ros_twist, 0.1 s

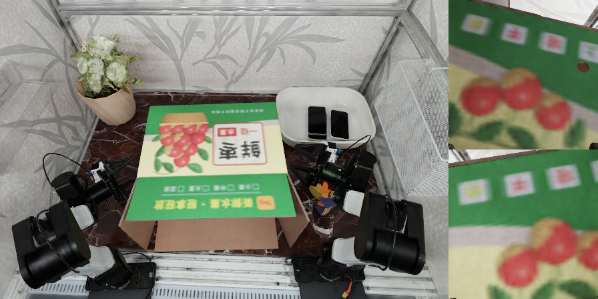R 295 -235 164, 58 81 -8, -16 2 -99, 93. L 287 281 137, 68 -72 -12, 23 6 97, 93. Camera -143 -19 878, 56 1 -83, -3 -100 -3

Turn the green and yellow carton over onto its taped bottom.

right_twist: {linear: {x: -0.025, y: 0.008, z: -0.062}, angular: {x: 0.06, y: 0.15, z: 0.03}}
right_gripper: {position: 0.093}
left_twist: {linear: {x: -0.023, y: -0.024, z: -0.032}, angular: {x: -0.04, y: 0.06, z: -0.06}}
left_gripper: {position: 0.093}
